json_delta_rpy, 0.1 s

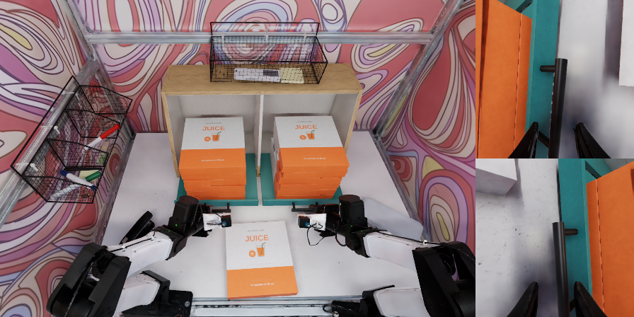R 302 -175 44, 62 45 -64, 72 -2 69, 35. L 279 182 47, 69 -35 -63, -71 -13 -70, 34. Camera -140 57 870, 63 4 -78, 6 -100 0

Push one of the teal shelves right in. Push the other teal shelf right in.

{"right": {"position": {"x": 0.9, "y": 0.8, "z": -1.5}, "rotation": {"roll": -0.2, "pitch": 0.0, "yaw": 0.3}, "grip": 0.36}, "left": {"position": {"x": 0.9, "y": -1.0, "z": -1.5}, "rotation": {"roll": 0.3, "pitch": -0.1, "yaw": -0.4}}}
